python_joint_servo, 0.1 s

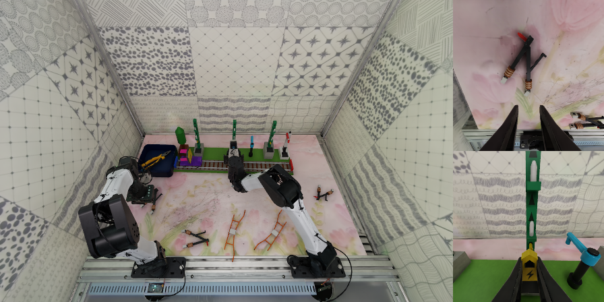R joints 40 143 86 57 40 -2, 541 6 106, 100 -1 -2, -1 -100 3, 22. L joints 21 87 59 -60 1 17, 241 394 87, 5 -3 -100, 8 -100 3, 33. Camera -135 44 878, 64 0 -76, 0 -100 0
right.servo_j([0.690, 2.495, 1.498, 0.988, 0.704, -0.033])
right.gripper.move(0.022)
left.servo_j([0.375, 1.511, 1.023, -1.045, 0.019, 0.296])
left.gripper.move(0.033)

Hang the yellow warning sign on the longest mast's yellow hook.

right.servo_j([0.690, 2.491, 1.502, 1.003, 0.713, -0.021])
right.gripper.move(0.000)
